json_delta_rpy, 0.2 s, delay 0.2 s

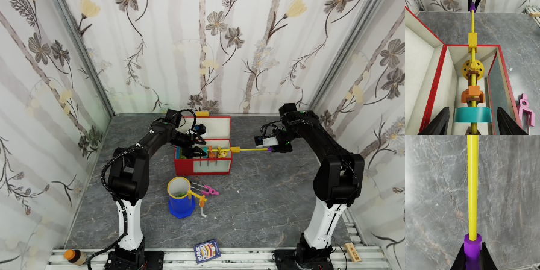R 415 -259 134, 16 12 -98, 99 3 17, 15. L 409 58 148, 0 -84 -54, -100 -2 2, 59. Camera -123 75 891, 63 -2 -77, -1 -100 1

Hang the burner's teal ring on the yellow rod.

{"right": {"rotation": {"roll": 0.1, "pitch": 0.0, "yaw": -0.2}, "grip": 0.01}, "left": {"position": {"x": -23.0, "y": -13.5, "z": 10.9}, "rotation": {"roll": 5.0, "pitch": -0.8, "yaw": -1.5}, "grip": 0.54}}
